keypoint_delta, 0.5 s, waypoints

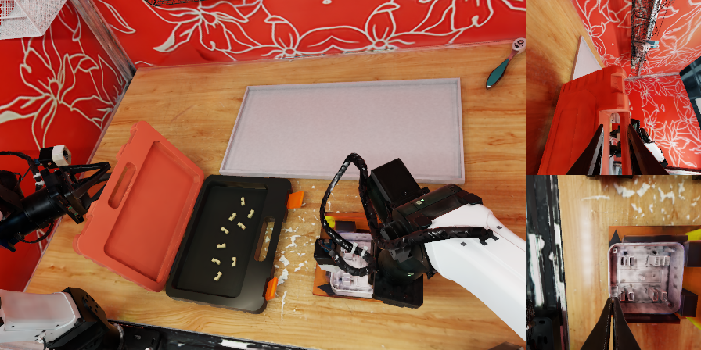R 15 643 236, -33 94 6, 21 1 98, 5. L -423 510 434, 83 13 55, 19 -98 -5, 32. Camera 705, -21 79 58, 97 26 0

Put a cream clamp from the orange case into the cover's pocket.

R499510501502500506500499496 L500500500501496500499504500
